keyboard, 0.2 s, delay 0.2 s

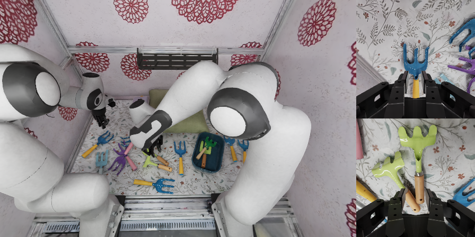R -112 778 390, 17 97 -19, 66 3 75, 35. L -447 740 546, -17 97 -15, 82 5 -56, 23. Camera 868, 1 78 63, 100 -1 0

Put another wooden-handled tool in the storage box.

R> f6 x1 L> x1
